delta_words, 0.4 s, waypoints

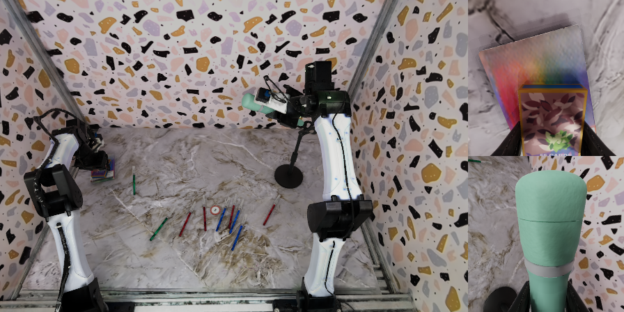R 118 508 611, -55 59 59, 24 -57 79, 32. L -533 845 642, 2 98 22, 100 -2 3, 54. Camera 877, 1 76 64, 100 -1 0

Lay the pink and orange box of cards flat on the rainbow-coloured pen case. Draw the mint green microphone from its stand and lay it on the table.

R right 0 tipaway 0 close 3 L left 2 up 1 away 3 tipaway 1 tipleft 1 open 19
